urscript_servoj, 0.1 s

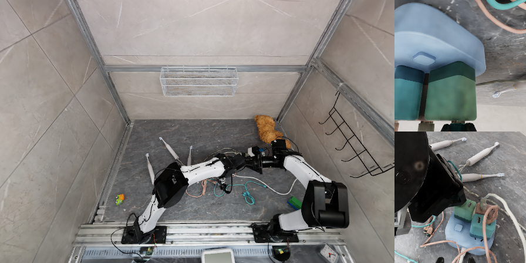R joints -5 84 52 -41 -67 -72, 287 -176 167, 19 91 -37, 98 -21 -1, 18. L joints -60 122 98 -54 -38 109, 316 -40 95, 61 16 -78, -26 97 0, 13. Camera -121 67 886, 65 -1 -76, -1 -100 1
servoj([-0.0895, 1.4673, 0.9015, -0.7145, -1.1682, -1.2529]) # right
rq_move(206) # right
servoj([-1.0411, 2.1263, 1.7144, -0.9436, -0.6604, 1.9089]) # left
rq_move(220) # left

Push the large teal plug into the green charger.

rq_move(209) # right
servoj([-1.0370, 2.1192, 1.7116, -0.9366, -0.6439, 1.9096]) # left
rq_move(190) # left
